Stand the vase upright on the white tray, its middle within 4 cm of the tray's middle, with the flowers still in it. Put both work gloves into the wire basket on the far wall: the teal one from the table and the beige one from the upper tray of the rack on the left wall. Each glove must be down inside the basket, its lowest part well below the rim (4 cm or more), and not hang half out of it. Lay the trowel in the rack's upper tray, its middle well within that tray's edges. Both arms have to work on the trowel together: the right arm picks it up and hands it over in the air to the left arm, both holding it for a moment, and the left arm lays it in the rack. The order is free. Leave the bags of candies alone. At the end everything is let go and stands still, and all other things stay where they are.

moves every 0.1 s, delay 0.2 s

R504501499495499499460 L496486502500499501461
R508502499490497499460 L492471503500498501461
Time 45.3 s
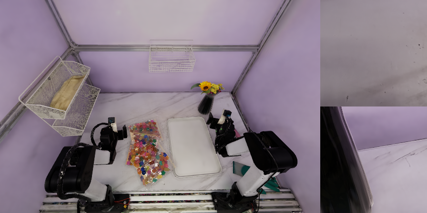C550 R592670377519514597598506480092 L432683362491542591600503508092

R510500499487496499468 L490456506501497502479
R508495500491497499489 L490461507502497502500
R505497501490495499494 L491467504499497502500
R505502500487494498500 L491474500494497503500
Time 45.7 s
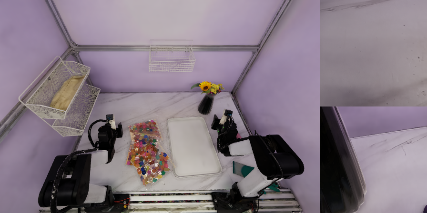C550 R595671376518523596598504481042 L430671364490537592600503509054

R509501500485494498500 L490464501495497504500
R506496501490496498500 L491467502498497503500
R504497500489495498500 L491467500497497503500
R505501498486494498500 L492471498494497503500
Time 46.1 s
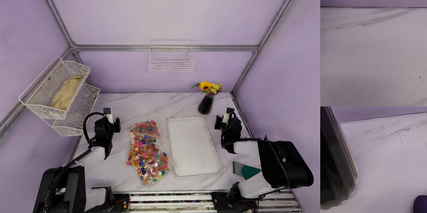C550 R598672376515535593599501484042 L429661366488539591599505511054

R510499498485494498500 L491460499495497504500
R507494499490495499500 L492464499498497504500
R505495497489495499500 L492465496498497503500
R504498495487494499500 L491468495495497503500
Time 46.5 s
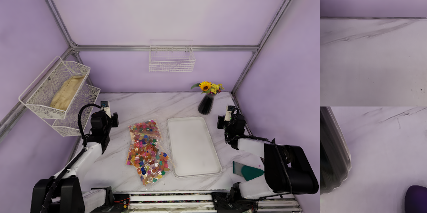C550 R601674375512548587599497488042 L428650367486541590599508512054

R508495496486494499500 L491458496495497503500
R506492497490495499500 L492462496498497503500
R505493495490494499500 L490463494498497503500
R505495493488494499500 L489466492496496503500
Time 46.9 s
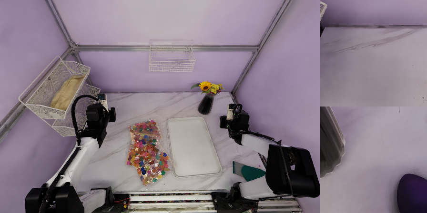C550 R603675374509559580600495492042 L427639368484543589599509513054

R508492494486494499500 L487457494496496503500
R506491496490495499500 L489465495498497502500
R505495494489494499500 L487471494496497501500
R505502491486494500500 L484477494493496501500
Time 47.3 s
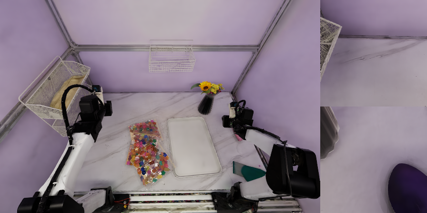C550 R606673374507567574600494496042 L424626367481543588598511516054

R508500491484494500500 L483466495493496501500
R510500492483494500500 L479460496495496500500
R508503489482493500500 L476464494494496499500
R508505487480493500500 L474470494492496498500
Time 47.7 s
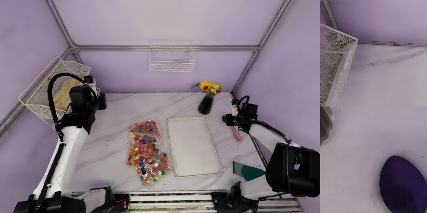C550 R609672373505575566600492500042 L419615367477545586597512520054

R507506485480492501500 L472478494491497496500
R507505485480492501500 L470482495491497495500
R507505484480493501500 L467485494491497494500
R507504484480493501500 L465491494491498493500
